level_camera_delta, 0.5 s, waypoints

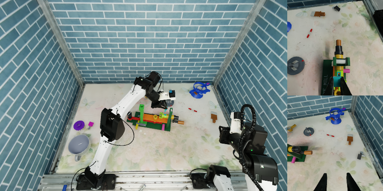R 390 621 310, 9 59 80, 99 4 -14, 32. L 134 691 483, 67 73 -13, -16 -2 -99, 12. Camera 903, 1 77 64, 100 -1 0

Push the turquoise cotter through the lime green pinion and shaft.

R509490507508505495501 L500498494495503497488
